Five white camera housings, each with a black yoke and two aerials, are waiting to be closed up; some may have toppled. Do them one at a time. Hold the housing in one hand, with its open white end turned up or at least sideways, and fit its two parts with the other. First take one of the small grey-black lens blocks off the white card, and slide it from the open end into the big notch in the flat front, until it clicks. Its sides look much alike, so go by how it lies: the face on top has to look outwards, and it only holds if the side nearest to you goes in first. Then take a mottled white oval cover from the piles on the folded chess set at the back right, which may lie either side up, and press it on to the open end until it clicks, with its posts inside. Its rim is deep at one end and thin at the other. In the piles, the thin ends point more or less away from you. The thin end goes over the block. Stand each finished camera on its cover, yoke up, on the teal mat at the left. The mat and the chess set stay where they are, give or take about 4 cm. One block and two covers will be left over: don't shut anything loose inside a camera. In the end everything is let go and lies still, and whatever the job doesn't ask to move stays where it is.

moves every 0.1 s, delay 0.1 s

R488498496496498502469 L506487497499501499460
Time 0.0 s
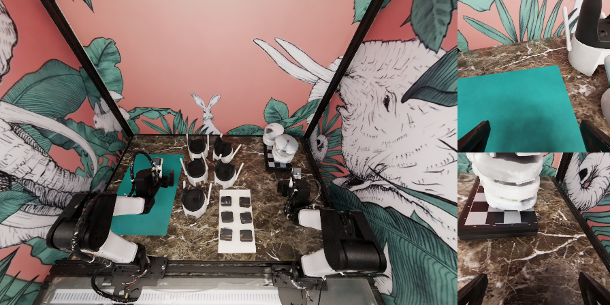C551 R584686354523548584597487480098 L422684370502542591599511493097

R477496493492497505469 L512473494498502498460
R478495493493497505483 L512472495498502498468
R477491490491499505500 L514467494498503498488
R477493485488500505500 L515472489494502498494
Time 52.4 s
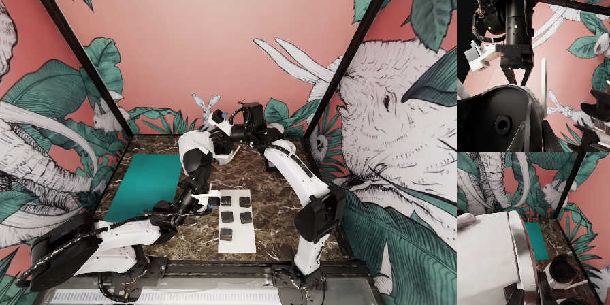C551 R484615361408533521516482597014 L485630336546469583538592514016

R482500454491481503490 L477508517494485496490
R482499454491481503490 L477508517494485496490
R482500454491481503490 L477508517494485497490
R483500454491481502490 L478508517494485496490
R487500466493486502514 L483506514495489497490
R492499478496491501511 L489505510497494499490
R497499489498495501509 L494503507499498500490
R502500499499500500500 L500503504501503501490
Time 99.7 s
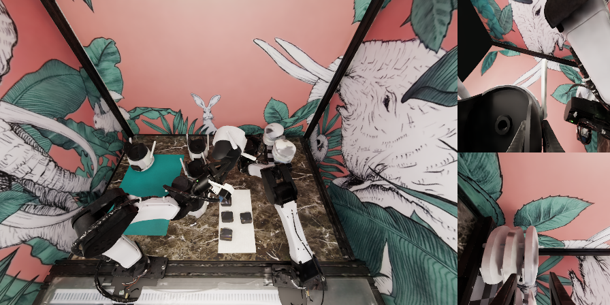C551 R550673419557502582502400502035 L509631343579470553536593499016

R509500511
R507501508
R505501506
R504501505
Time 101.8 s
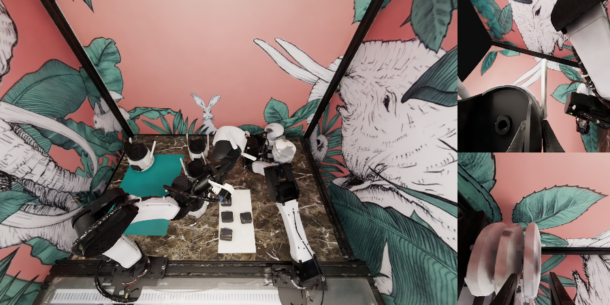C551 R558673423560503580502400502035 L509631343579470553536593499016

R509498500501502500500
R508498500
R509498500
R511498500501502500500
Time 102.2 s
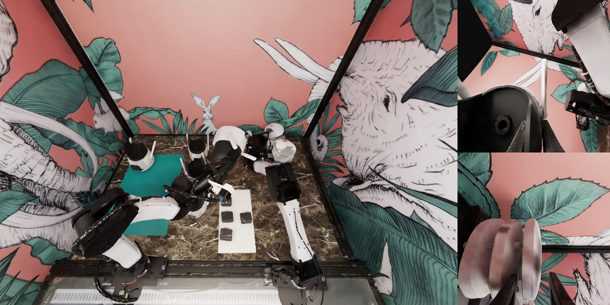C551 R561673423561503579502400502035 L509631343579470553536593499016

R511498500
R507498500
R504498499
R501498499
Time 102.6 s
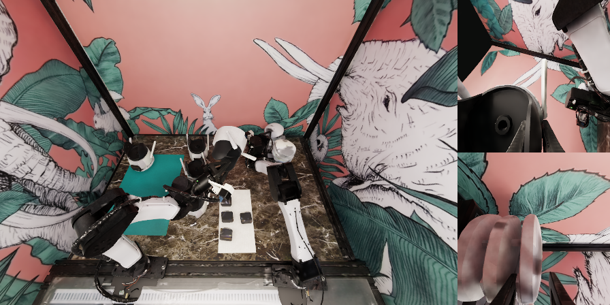C551 R563673423563503578502400502035 L509631343579470553536593499016

R501498499
R501498499
R501498499
hold
R501498499
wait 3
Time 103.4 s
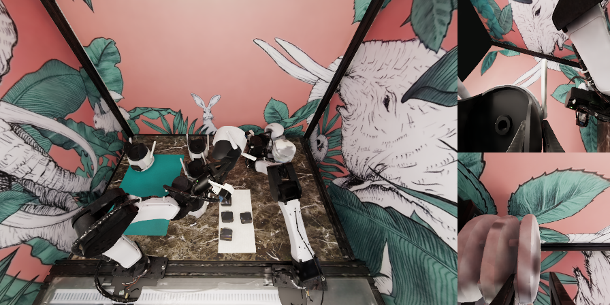C551 R563673423563502578502400501035 L509631343579470553536593499016

hold
hold
hold
hold
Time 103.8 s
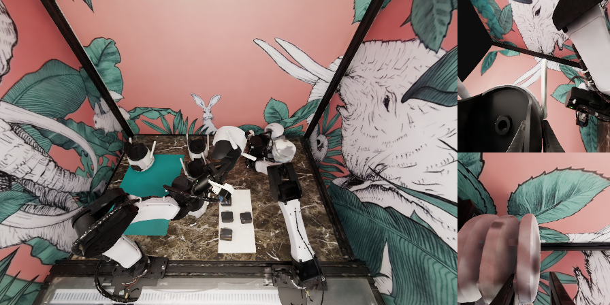C551 R564673423563502578502400501035 L509631343579470553536593499016

hold
hold
hold
R501490501505500501465
R502481502510501502465
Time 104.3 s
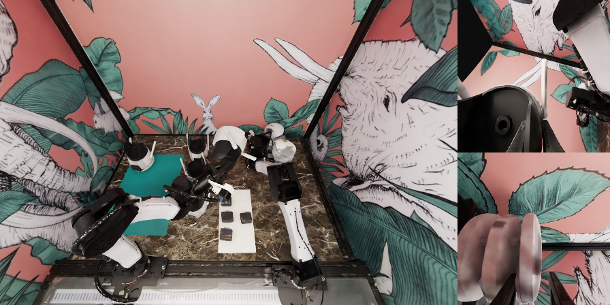C551 R564673423563502578502400501026 L509631343579470553536593499016

R502480502511501503483
R501483502509500502484
R500471502507500502484
R500459503505500501490
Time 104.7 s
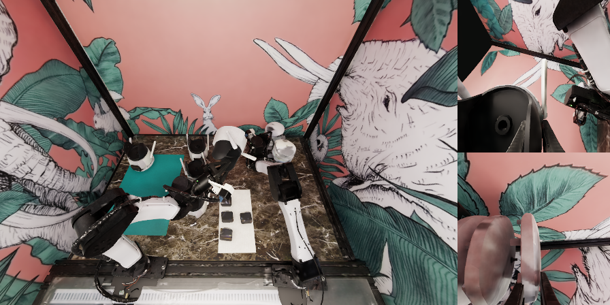C551 R564670423563498578504400495016 L509631343579470553536593499016

R503439498504500502490
R506418494504499503490
R505420494505499504490
R511422482504497507490
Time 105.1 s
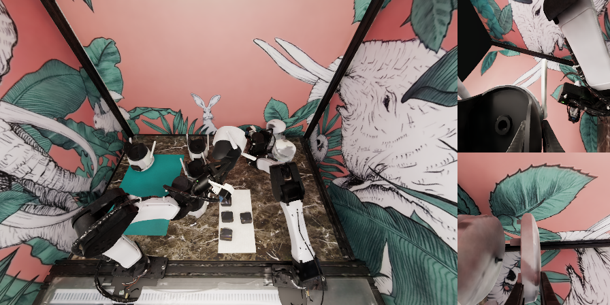C551 R565661422563499578504400495016 L509631343579470553536593499016

R516438472500496508490
R518459464495494510490
R518465462496493512490
R515470462496492513490
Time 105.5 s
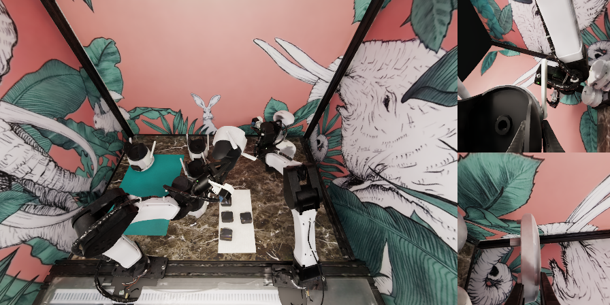C551 R571642414561503580510401496016 L509631343579470553536593499016

R508481475498493510490
R505488473496491513490
R503495468494488516490
R502498471494489514490
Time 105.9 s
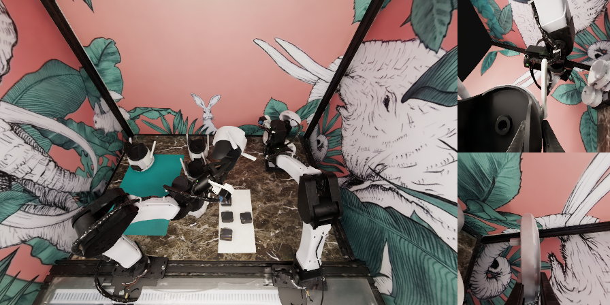C551 R575637404554512583521402501016 L509631343579470553536593499016

R499489474496488517490
R493488478497487519490
R486494481494483521490
R481495484493482522490
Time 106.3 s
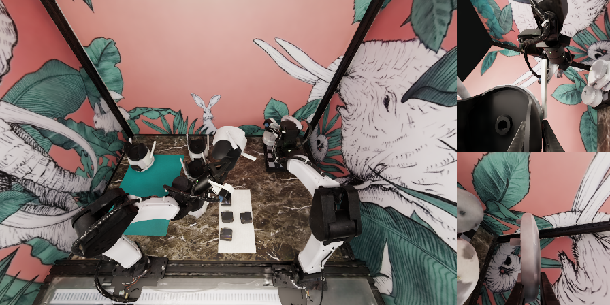C551 R576635397542524588534406509016 L509631343579470553536593499016

R475492491494480522490
R470489496494480522490
R465479502496479522490
R463469504497478522490
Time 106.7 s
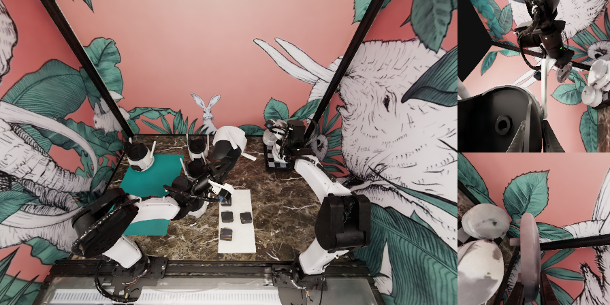C551 R571636394521537590549416524016 L509631343579470553536593499016

R460467506498478521490
R459473507496477521490
R456483507493477520490
R455489506491476519490
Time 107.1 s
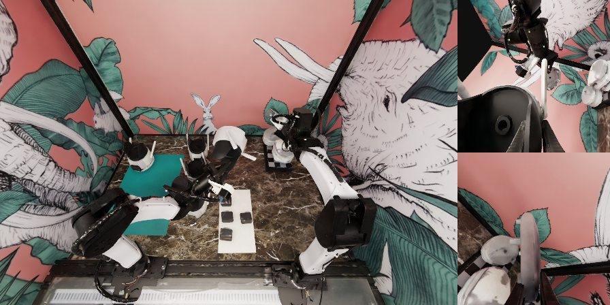C551 R561624397495537593557425534016 L509631343579470553536593499016

R455490502491476519490
R455487499492476519490
R455485494492477519490
R455484492491477518490
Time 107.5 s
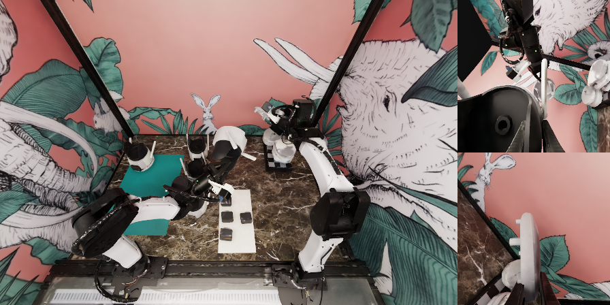C551 R549620399468539586559437551016 L509631343579470553536593499016

R455486487490477518490
R454487483489476518490
R456491478487476518490
R455492474486476518490
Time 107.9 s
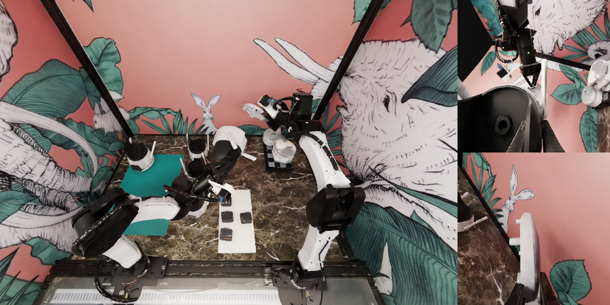C551 R539615398446537575557450565016 L509631343579470553536593499016

R455494468484477518490
R457495465484478517490
R468496472487484514490
R474495473488487512490
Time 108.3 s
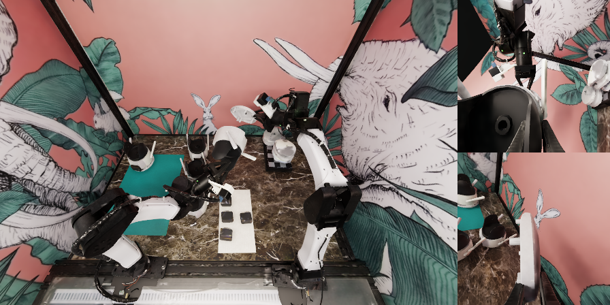C551 R529613391427535559549466581016 L509631343579470553536593499016

R479496474489489510490
R480498473489490508490
R482496474490491507490
R485493474493493505490
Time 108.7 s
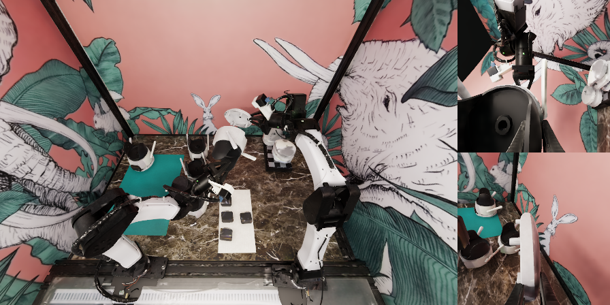C551 R524615387420534549544478587016 L509631343579470553536593499016

R489490475496495504490
R490490475497496503490
R491487476499497503490
R491485478500497503490
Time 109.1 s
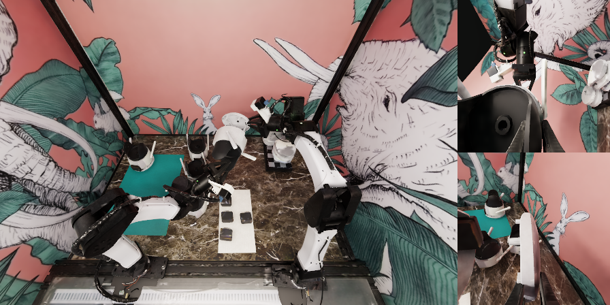C551 R523617383418534545542483589016 L509631343579470553536593499016

R491485479501497503490
R492485483501497502490
R492486486501498502490
R493486488501498502490
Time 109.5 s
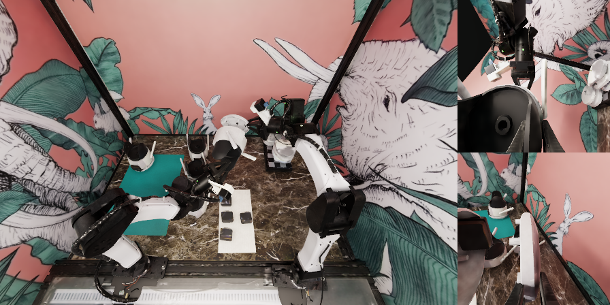C551 R522616380417534545542484589016 L509631343579470553536593499016

R494486489501498502490
R495486489
R495486489
R495487490
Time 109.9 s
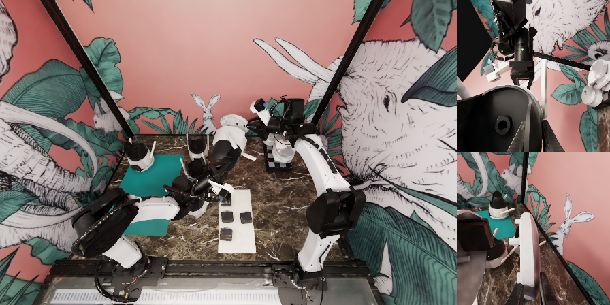C551 R521616379417534544542484590016 L509631343579470553536593499016

R496491493
R498498497
R500502501
R500503502
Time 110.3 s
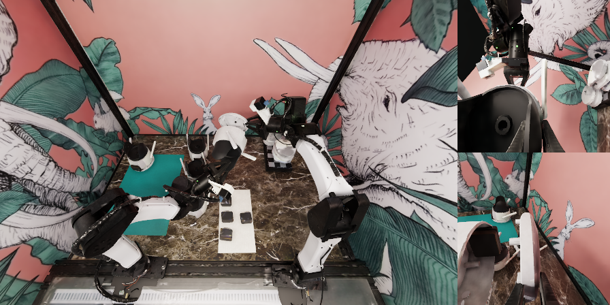C551 R520612377416532544540483590016 L509631343579470553536593499016

R500503502
R500503502
R500503502
R500503502
R500503502
R500503502
R500503502
R500503501
R500502502
R500502502
R500502502
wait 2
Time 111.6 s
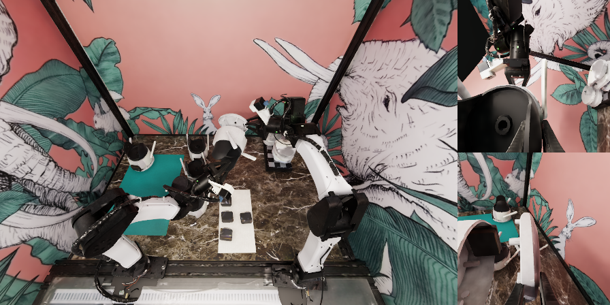C551 R520613377416532543540484590016 L509631343579470553536593499016

R501498500
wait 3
R500500497500498500490 L499500501
R500500494500497500490
R500501492499495501490 L499499501500499499490
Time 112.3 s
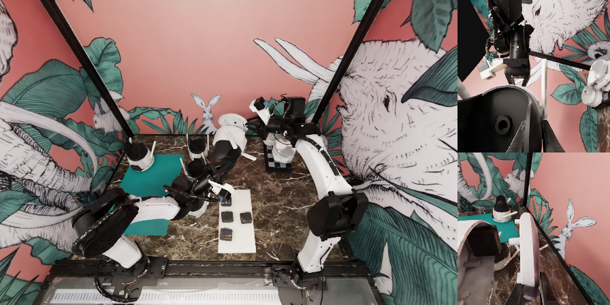C551 R520613377416532543540485590016 L509631343579470553536593499016

R500501491500494501490 L499499501
R500502489500493501490 L498499502
R501502490500494500490 L498499502
R502503490499494500490 L498499502
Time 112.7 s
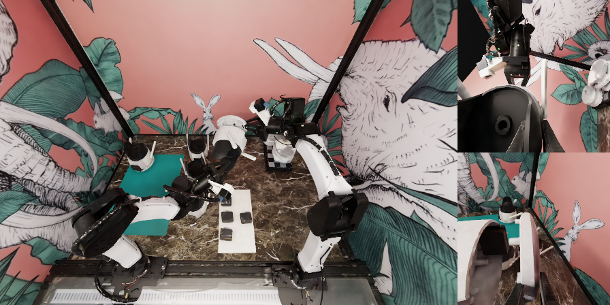C551 R519613375413532538535486592016 L509631343579470553536593499016

R501503490499494500490 L498499502500498499490
R499502490499495500490 L497499503
R496504492499495500490 L496499504499497498490
R497504494500496500490 L497499504499497499490
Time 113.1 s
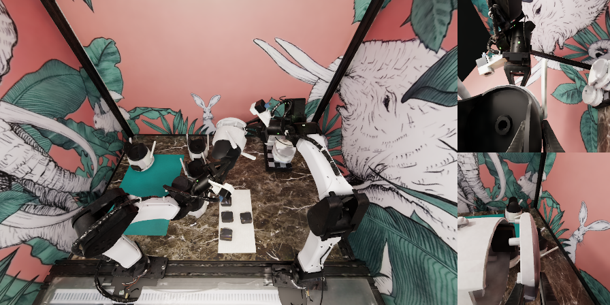C551 R519613372412532534531487594016 L508631343579470554536593500016

R497503496 L497499503
R499503497 L498499502
R499503498 L499499502
R500503498
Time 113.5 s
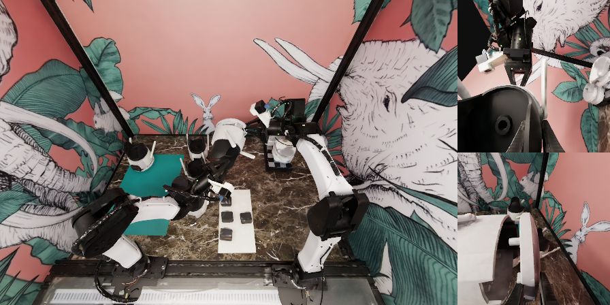C551 R519613371411532533530487595016 L508631344577469555537593500016

R500503498
R500503498
R499503499
R500503499
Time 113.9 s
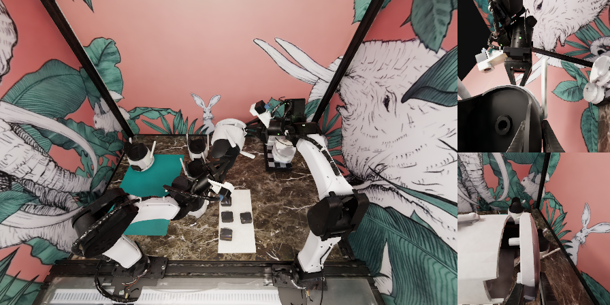C551 R518613371411531532529486595016 L508631344577469556537593500016

R500503500
R500503500
R500503500
R500503500
R500502500
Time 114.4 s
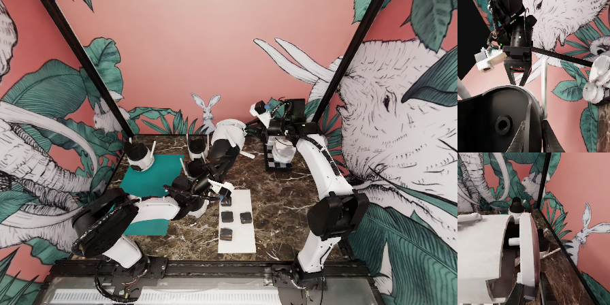C551 R518614371410532531529486595016 L508631344577470556537593500016

hold
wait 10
R498500500499500500490 L498499501500499499490
R496500499 L497498502500498498490
R495500499 L496498503500498498490
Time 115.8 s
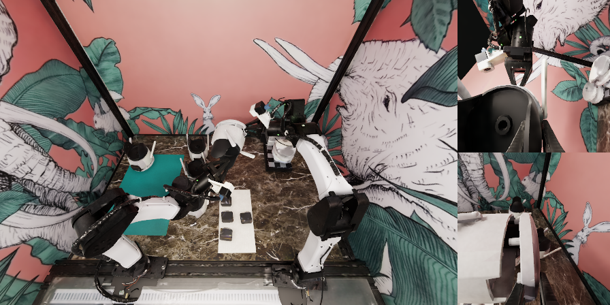C551 R518614371411532531528487595016 L508631344577470556537593499016

R493501498 L496498504500497498490
R491501498 L495498504500497498490
R489501498499500499490 L494498505499496498490
R486496489498496501490 L492502510497493498490
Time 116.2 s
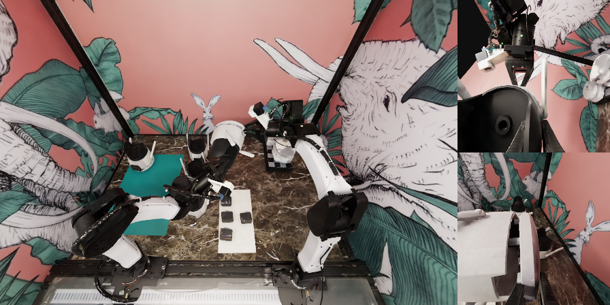C551 R517615370410532530528488595016 L507631345576470558538593499016

R484494480495492503490 L490506515496490499490
R481493472492489505490 L489509518494487500490
R477492465490486506490 L487513522493484500490
R474490460487484508490 L485514524492482500490
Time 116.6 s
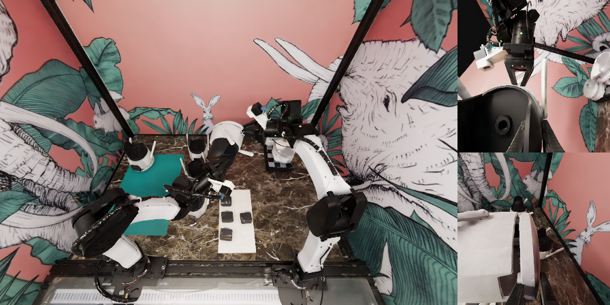C551 R516615370410533530528488595016 L507631346574470560539592499016

R471489455484483509490 L483515526490480499490
R472489456487482508490 L483516526490481500490
R474488457492482508490 L484516525490482500490
R476488458495481507490 L483518526491484502490
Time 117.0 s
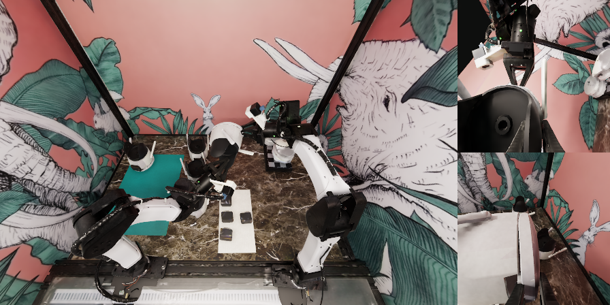C551 R515616370410533529527490596015 L507631346571470564540592500016

R477488459498480506490 L482519528492485503490
R479487459497481507490 L481518529492490503490
R481487459495481508490 L480518530492493502490
R481486458493482509490 L478517531491497501490
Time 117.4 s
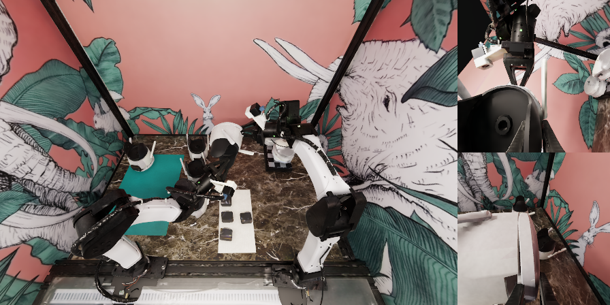C551 R515616370410533529527488596015 L507631346571470564540592500016

R482486457491482509490 L478516530490499499490
R482487456488482510490 L479516529490498500490
R482487455486482510490 L480517529490495500490
R480487454485482510490 L481517528492491502490
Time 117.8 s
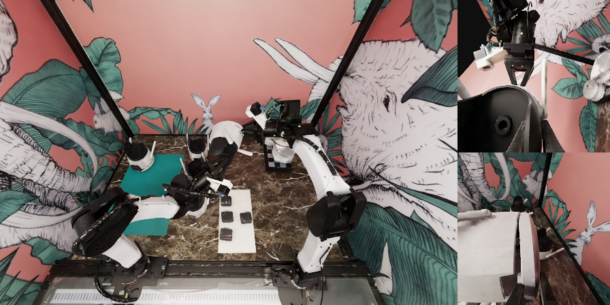C551 R515615370411533531528489595015 L506631346576470558539592498016

R479487454484482510490 L482518529493488504490
R478488454486482510490 L484518527492484503490
R477488454487481509490 L487518526492480502490
R475489454488481509490 L488518525491478501490
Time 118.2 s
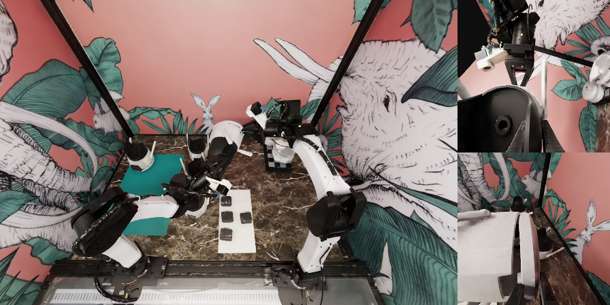C551 R515615371411533531529490595015 L506631346576470557538592497016

R475489455491480508490 L487518525491478501490
R475488455494480508490 L486517525491480501490
R477488456492481508490 L485517525491483502490
R478488457492481508490 L484517526492484502490
